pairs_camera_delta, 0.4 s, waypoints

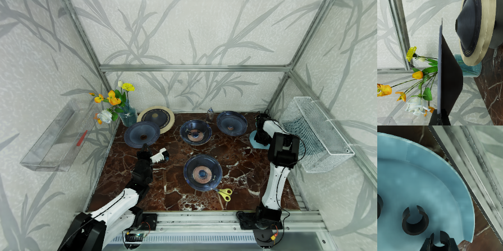R 509 121 1023, 45 55 70, 74 21 -64, 19. L -227 110 810, -21 -71 67, 0 69 73, 2. Camera 890, 0 -64 -77

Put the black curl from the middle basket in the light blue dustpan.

R: position x=-1 y=-4 z=-4 rotation rx=+0.6 ry=+0.0 rz=-0.4 grip=-5 | L: position x=+0 y=+0 z=+0 rotation rx=+0.0 ry=+0.1 rz=-0.1 grip=-2
